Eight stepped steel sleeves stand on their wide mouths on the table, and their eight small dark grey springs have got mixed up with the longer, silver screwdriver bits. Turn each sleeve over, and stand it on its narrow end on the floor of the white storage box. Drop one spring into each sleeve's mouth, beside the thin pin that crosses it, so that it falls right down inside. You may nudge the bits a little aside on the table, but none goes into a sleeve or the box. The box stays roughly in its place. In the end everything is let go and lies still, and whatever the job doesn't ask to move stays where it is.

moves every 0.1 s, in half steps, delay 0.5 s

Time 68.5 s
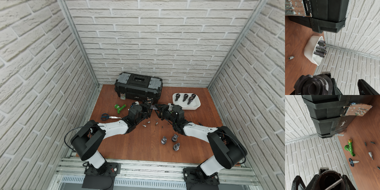C550 R522674368433525569500594466037 L517668370561520577499404527074

R560500492505488481490 L496546428520528558500
R581520499503480450490 L514568426529538578482
R592538505502472424490 L520582422531544590482
R603528526505470408490 L520582420535548593490
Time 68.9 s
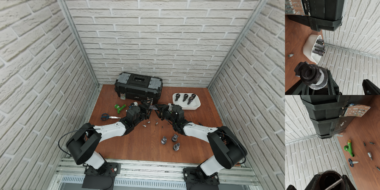C550 R523674368432525569500594466037 L513663364562518577497403525080

R609510539509468403490 L518576419536548594500
R613506545510468402490 L518570419537550592500
R617522546504468400490 L520560422540550591500
R622540546499472397490 L521544423547554583500
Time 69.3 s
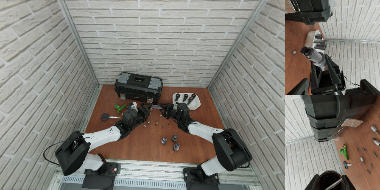C550 R535676371436537567518592466037 L515661355568519571522403506063

R625542547497476397490 L523534423551558576500
R627532550499478396490 L523544425556558569500
R629518555502478394490 L526552428557560565500
R628514563507480398490 L529582430561560562500
